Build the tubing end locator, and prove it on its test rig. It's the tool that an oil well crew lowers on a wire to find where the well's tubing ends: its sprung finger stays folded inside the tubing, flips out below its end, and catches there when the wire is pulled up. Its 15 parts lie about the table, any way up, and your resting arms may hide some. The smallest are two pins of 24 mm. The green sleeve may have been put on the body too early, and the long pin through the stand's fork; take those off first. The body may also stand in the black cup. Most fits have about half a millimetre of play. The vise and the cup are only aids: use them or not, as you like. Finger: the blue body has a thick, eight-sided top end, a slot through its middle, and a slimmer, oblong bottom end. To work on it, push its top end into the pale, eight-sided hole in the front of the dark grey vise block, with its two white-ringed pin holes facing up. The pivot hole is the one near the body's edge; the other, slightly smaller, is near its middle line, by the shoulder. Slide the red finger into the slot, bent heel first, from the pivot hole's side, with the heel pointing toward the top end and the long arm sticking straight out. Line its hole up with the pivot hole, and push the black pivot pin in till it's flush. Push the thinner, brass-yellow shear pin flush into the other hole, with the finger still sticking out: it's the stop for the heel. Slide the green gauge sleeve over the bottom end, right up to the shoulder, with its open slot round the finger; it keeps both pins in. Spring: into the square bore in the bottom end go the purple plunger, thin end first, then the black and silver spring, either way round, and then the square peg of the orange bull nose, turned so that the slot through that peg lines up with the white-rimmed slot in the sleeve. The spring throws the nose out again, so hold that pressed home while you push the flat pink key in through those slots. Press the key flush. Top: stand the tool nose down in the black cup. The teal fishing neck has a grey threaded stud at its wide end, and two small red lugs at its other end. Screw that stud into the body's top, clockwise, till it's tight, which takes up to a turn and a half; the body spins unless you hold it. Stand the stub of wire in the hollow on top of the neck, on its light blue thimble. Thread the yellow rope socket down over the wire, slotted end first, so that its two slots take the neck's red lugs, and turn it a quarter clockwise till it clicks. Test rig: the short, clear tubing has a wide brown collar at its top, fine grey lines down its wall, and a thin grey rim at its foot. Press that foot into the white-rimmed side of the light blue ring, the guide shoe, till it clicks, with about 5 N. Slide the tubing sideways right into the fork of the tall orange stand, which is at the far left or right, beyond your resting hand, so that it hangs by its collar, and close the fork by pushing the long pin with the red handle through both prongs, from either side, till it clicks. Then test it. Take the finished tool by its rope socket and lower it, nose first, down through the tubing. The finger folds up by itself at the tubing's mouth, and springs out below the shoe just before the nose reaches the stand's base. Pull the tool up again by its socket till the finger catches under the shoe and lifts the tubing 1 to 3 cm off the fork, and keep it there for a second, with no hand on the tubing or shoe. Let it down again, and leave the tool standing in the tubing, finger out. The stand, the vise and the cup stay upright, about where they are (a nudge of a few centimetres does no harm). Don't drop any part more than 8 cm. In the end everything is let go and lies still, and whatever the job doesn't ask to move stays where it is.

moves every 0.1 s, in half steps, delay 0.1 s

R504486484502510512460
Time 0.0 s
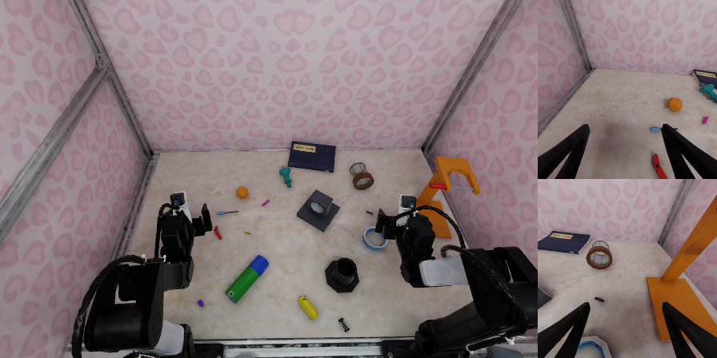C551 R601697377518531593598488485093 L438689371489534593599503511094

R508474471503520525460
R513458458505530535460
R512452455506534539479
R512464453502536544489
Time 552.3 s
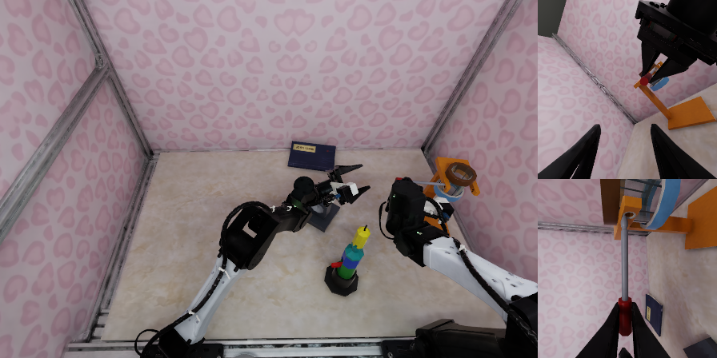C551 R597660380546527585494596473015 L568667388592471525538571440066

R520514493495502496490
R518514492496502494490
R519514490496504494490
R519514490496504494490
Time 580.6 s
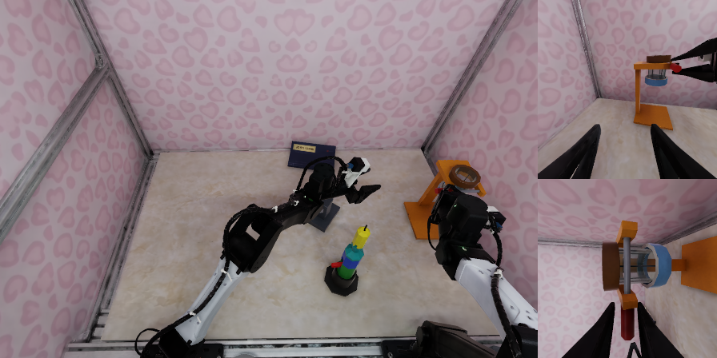C551 R625661373542526587498596472029 L578675391596502529529512405066

R457498446
R466492452498500495500
R475494455496496488500
R480500459493492480500
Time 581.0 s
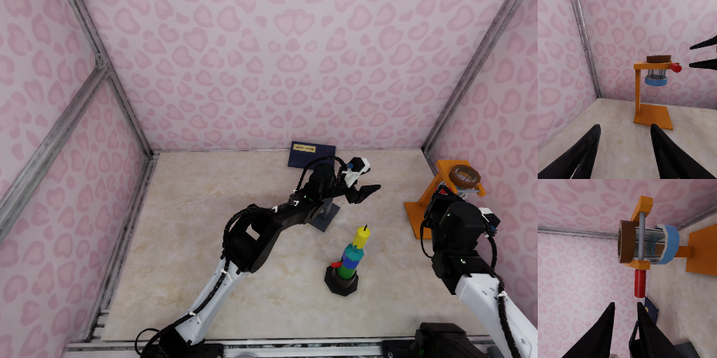C551 R614654367538520590502597477029 L578675391596502529529512405066

R476498464494486472500
R468488463495480464500
R463482463497474460500
R454478464497470455500
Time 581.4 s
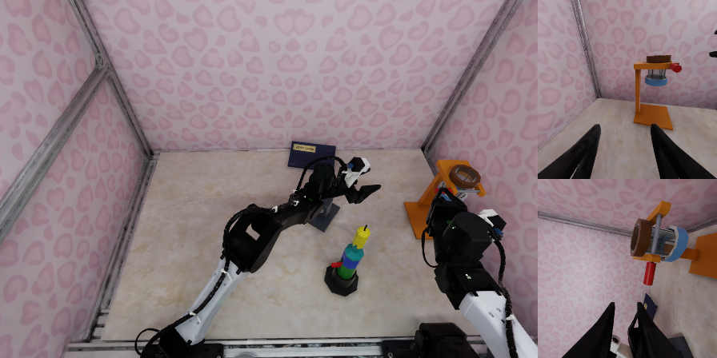C551 R611650363535514593513597480029 L578675391596502529529511405066

R451480467497466454500
R446488469495464453500
R446494469495464453500
R445496471496464451516
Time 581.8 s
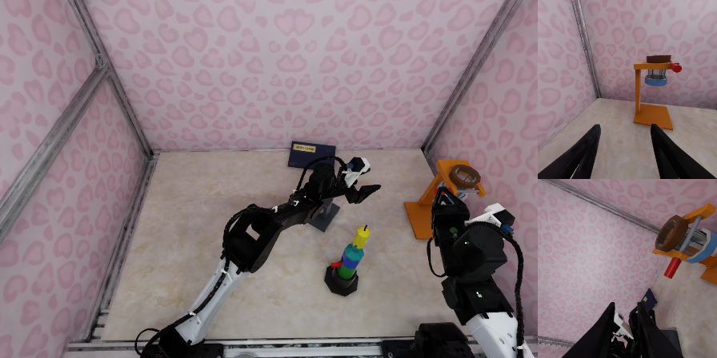C551 R603640356521501598538592491029 L578675391596502529529511405066

R443494470496464451516
R443496470496464451508
R444494469498462452500
R443486464502462453500
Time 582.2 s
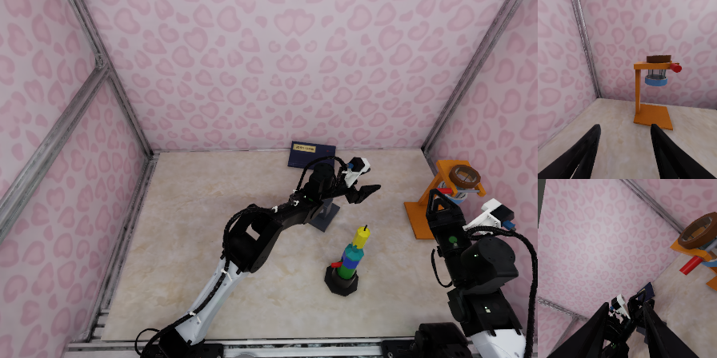C551 R595637351504497600559581501044 L578675391596502529529511405066

R443480464504462452500
R442482461506462453500
R442488461506462453500
R443494460505462455500
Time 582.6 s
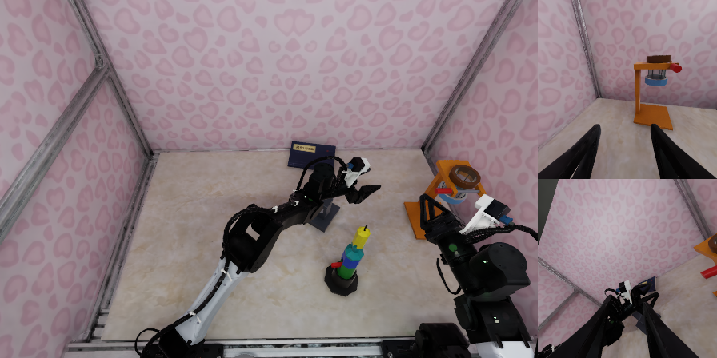C551 R587634346485494599574565515044 L578675391596502529529511405066

R443498460505462455500
R444500458507462455500
R445504456507462455500
R446508457507462455500
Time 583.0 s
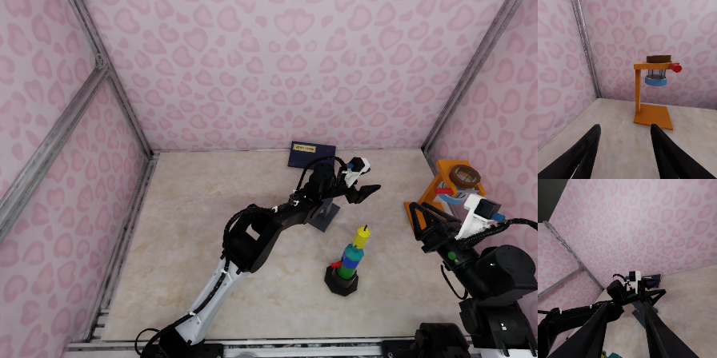C551 R579633341466495594582547532044 L578675391596502529529511405066

R446510457507462455500
R447516455505462455500
R447520455505462455500
R446524457505462457500
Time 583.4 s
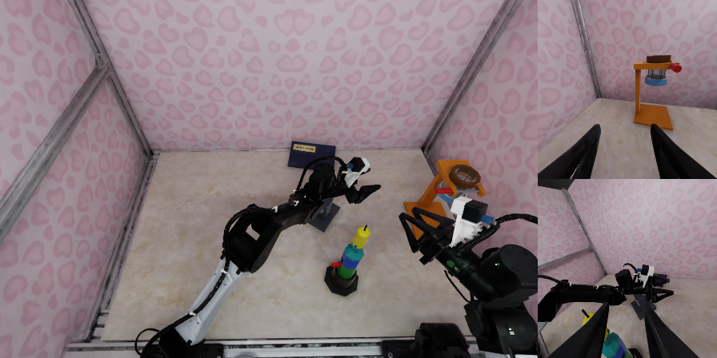C551 R572634335450499587584526548044 L578675391596502529529511405066

R446530458503462456500
R450534464499466459500
R456534469499472465500
R467532476499480471500
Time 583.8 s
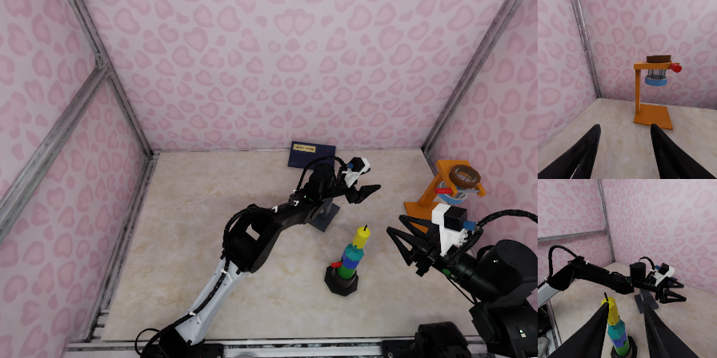C551 R563635328435507575576505565044 L578675391596502529529511405066

R482528486496490479500
R488520497494500487500
R490516503494504493500
R490516504493506495500
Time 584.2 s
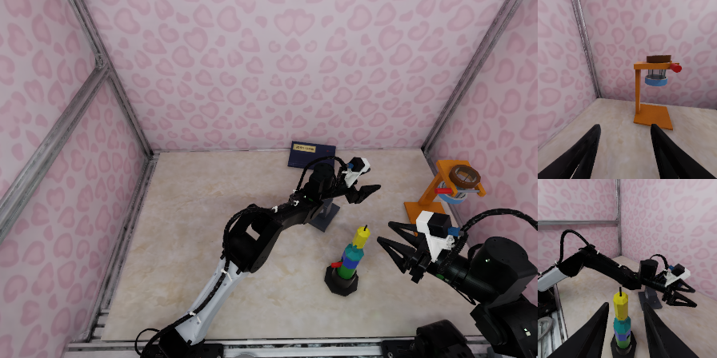C551 R558638325428512569569497572044 L578675391596502529529511405066

R493514508493510497500
R494514510492510499500
R493514512494510500500
R500512515493512501500
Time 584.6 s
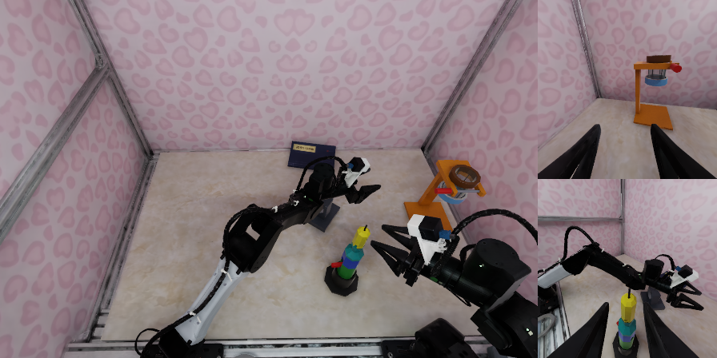C551 R555639324428514568568495573044 L578675391596502529529511405066

R503510514493510501500
R505512515493510501500
R504512512492508503500
R503510510492506503500
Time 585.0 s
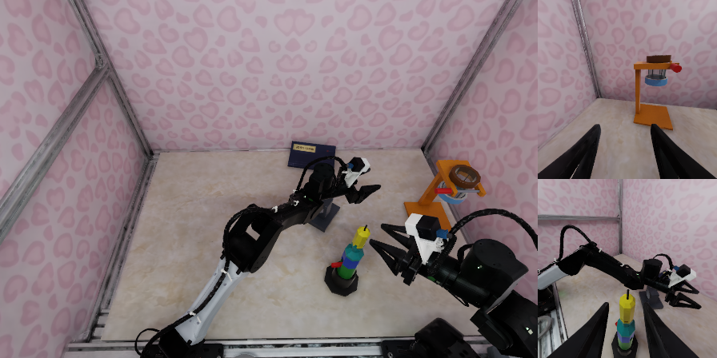C551 R555639325430514570570495572044 L578675391596502529529511405066

R501510507492504503500
R500510506495504502500
R500508504
R501504503
